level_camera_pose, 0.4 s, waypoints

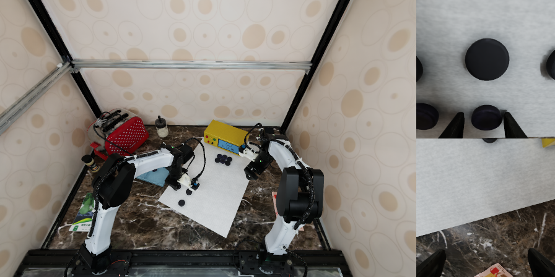R 231 738 466, -12 99 11, 69 0 72, 93. L -132 825 436, -1 100 -1, -44 -2 -90, 43. Camera 845, 1 74 67, 100 -2 0
R558684367488599511569500572093 L467706359499600499456498410043

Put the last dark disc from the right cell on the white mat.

R558684367487599511569500573094 L466696360500600498456498410043
